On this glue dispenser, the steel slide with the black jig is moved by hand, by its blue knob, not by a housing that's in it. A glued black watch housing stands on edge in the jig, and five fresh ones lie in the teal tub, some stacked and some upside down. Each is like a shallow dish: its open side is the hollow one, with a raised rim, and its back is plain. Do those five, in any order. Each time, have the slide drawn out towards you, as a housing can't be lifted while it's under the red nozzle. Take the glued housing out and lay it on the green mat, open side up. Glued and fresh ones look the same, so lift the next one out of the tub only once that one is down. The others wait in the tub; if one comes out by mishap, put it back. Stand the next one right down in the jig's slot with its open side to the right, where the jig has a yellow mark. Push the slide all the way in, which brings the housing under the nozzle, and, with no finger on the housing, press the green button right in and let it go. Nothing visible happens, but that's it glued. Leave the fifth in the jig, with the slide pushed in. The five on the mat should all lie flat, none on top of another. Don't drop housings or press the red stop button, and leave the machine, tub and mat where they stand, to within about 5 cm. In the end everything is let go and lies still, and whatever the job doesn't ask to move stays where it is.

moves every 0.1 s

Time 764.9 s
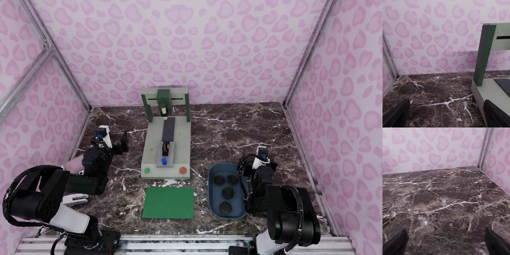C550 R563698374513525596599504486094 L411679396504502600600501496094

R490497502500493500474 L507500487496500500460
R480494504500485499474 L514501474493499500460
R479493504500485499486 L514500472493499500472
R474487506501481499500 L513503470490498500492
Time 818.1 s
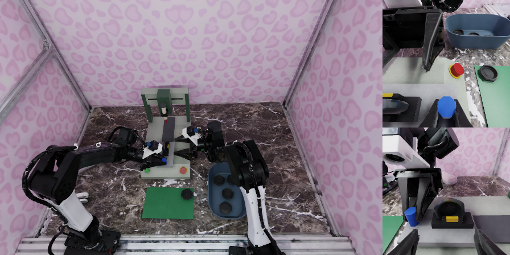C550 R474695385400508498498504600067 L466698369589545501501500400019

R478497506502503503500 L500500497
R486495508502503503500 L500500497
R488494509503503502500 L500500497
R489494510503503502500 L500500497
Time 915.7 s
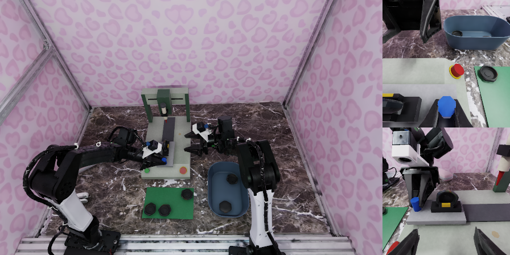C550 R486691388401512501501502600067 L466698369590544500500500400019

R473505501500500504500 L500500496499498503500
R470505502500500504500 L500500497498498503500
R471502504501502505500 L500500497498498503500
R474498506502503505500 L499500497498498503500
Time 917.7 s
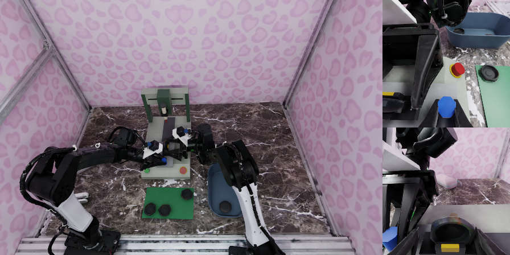C550 R465696387400506498499504600067 L466698369588547503503500400019

R498495507502502501500 L500499498
R498495506502502501500 L500499498
R499497504
L500499498
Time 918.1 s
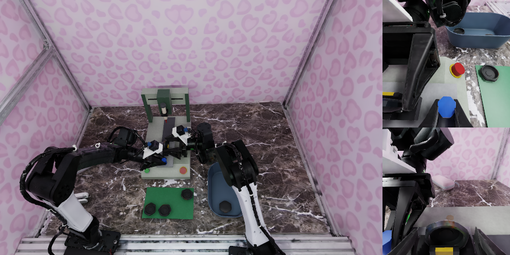C550 R464695388400505500500503600067 L466698369588547503503500400019

hold
L500500498
L500500498
R500500499500500500471 L500500498
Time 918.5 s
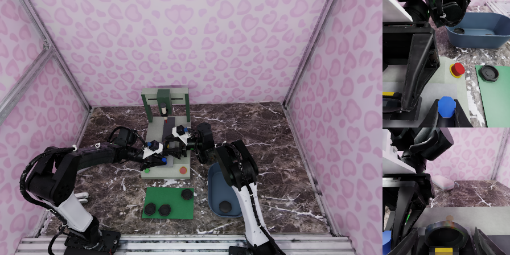C550 R464695388400505500501502600061 L466698369588547503503500400019

R500500499500500500471 L500500498
R500500499500500500484 L500499498
R500500499500500500489 L500499498
R500500499500500500489 L500500498
R500500499500500500489 L500499498
R499492500 L500500498
R498484501 L500499498
R499474502
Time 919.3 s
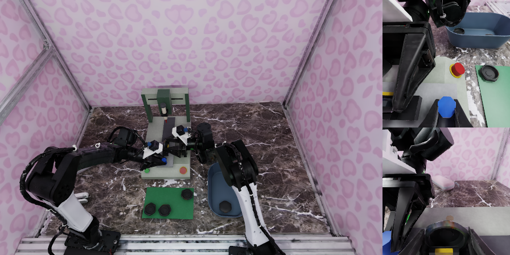C550 R464695388400505500500503600050 L466698369588547503503500400019

R498465502 L500500498
R499455502 L500500498
R499447502
R508444504504502499490 L500500498
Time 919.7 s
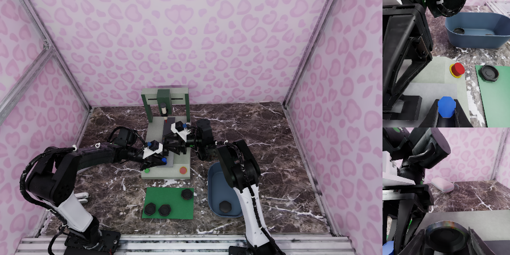C550 R464689389400506501501505600050 L466698369588547503503500400019

R517448505503503497490 L500500498
R529463495502504491490 L500500498
R538477486502503485490 L500500498
R537487484502503485490 L500499498
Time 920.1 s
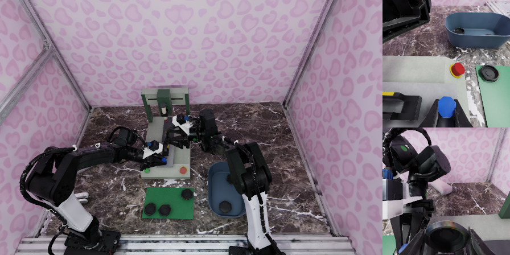C550 R469678388401513503504502600050 L466698369588547503503500400019

R535500473500500482490 L500500498
R533512464498498480490 L500500498
R530515462497498481490 L500500498
R533511458498498480490 L500500498
